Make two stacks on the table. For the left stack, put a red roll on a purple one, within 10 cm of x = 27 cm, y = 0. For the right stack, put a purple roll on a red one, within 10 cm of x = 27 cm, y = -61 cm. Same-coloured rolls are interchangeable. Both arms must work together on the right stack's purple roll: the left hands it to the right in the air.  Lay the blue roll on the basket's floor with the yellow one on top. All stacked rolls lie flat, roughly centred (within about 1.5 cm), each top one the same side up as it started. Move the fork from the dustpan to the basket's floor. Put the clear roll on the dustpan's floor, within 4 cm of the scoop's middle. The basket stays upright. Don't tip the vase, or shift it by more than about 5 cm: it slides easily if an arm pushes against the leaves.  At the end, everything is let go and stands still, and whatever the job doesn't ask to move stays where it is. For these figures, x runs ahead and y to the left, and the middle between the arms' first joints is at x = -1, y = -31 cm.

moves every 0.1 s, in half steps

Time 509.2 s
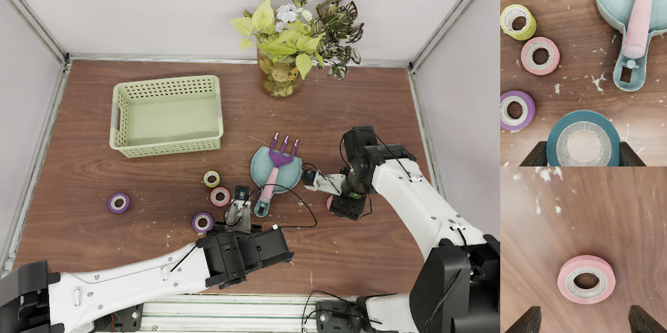C568 R562685299500600498536501593066 L494673285500588547600504493053

R469440486508510511500 L451466564500482497490
R455446483508514514500 L449466565500482497490
R448454481508514517500 L449466565500482497490
R443460480508516517500 L452464566500482497490
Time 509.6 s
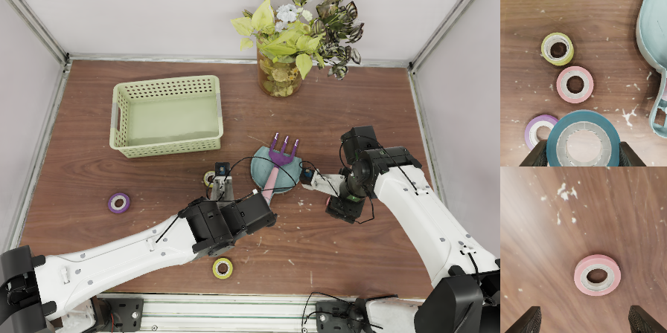C568 R557679296497600502541499591066 L485671296493588546600505506053

R459470486505514514500 L472466543501488494490
R460474483505514514500 L476462545502488493490
R459478478505514514500 L471462552502486493490
R451476474508512514500 L462460563502484493490
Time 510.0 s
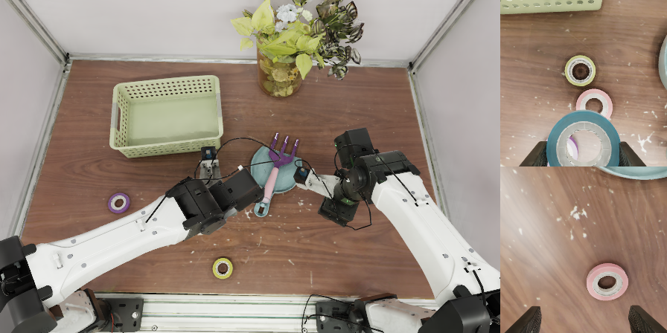C568 R552676294493600505546499589066 L479669304489589545599505515053

R447474472508512514500 L452462573504480495490
R448474477508514514500 L454468572502480496490
R448476477508514514500 L459472568502480496490
R449476475508514514500 L458480571500480497490
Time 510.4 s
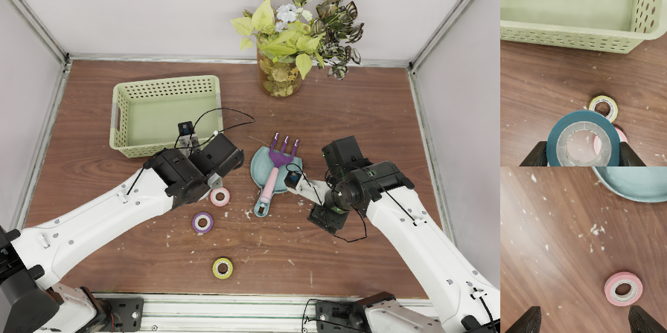C568 R545673291490599509550497587066 L469665316484588545596503528053

R450476477509514516500 L455486571500480500490
R450474477509514516500 L454488569500482500490
R452476479509514516500 L454488569500482500490
R450476480509514516500 L454488569499480498490
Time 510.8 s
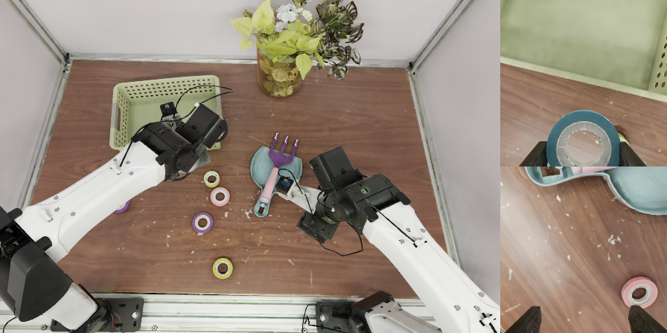C568 R538671286486598512554497584066 L460665328478588542592504540053

R451476481509514516500 L456488568499480498490
R450474483510514517500 L453492567499480498490
R449474485512514516500 L449494565498480501490
R452474486512514516500 L451494561498482501490
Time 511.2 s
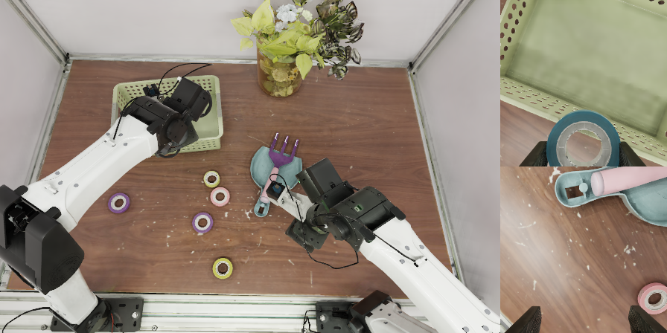C568 R531668282482597516557497582066 L451664339473588538586504551053

R453474487514512515500 L451494564498482501490
R453474487514512515500 L451496564500482500490
R453474487514512515500 L450496567500480500490
R454474489514512515500 L453504567502480499490
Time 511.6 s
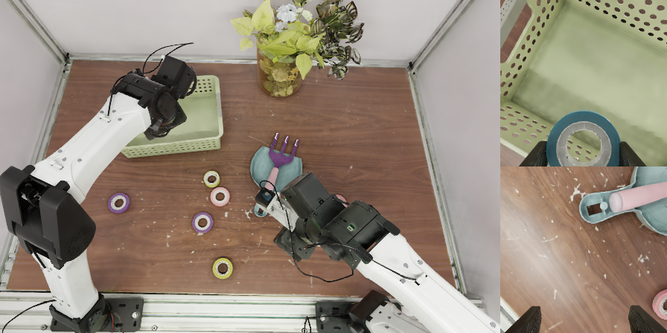C568 R524666278478596519559497581066 L443665350469588535580504560053

R456474491514512515500 L457508572503482498490
R454472489515512516500 L459514573506482498490
R465476496514510515500 L472510553506486498490
R464474495512510516500 L476524545506488498490
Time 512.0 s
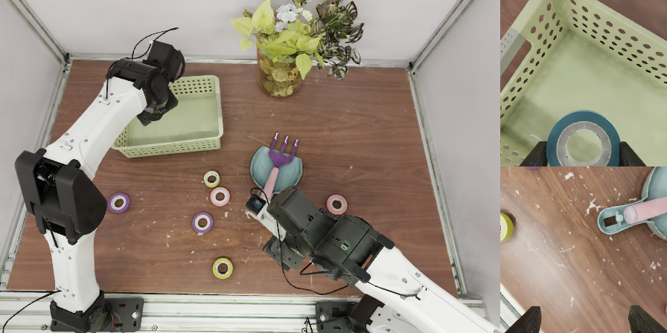C568 R519664275475594522561497579066 L436668360467588534574503567053

R462472493512510516500 L478538544506488498490
R455470486513510518500 L476550558509488496490
R464472495512508516500 L481536549509490496490
R462468499513510518500 L482540536508492497490
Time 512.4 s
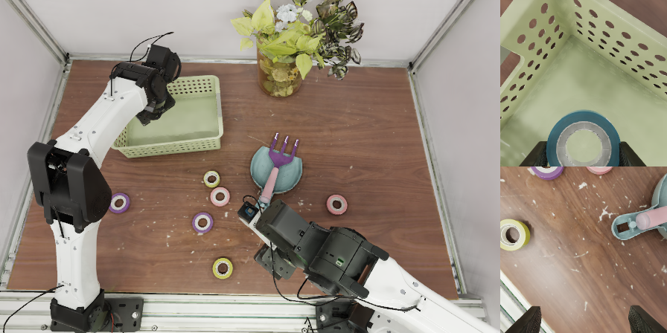C568 R514663271473593525563498578066 L432677365465588531571503570053

R462468499513512518500 L489538526506494498490
R454466495513510518500 L493544520504496499490
R459464498512510519500 L490554513
R461462502512508519500 L489554508
